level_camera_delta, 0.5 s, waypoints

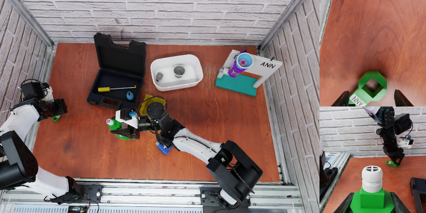R -162 714 185, -99 15 -2, -1 5 100, 44. L -471 875 302, -10 95 31, 95 0 32, 60. Camera 911, 1 94 34, 100 -1 0

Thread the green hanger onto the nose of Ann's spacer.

R500500501500501500456 L498514511502501502500
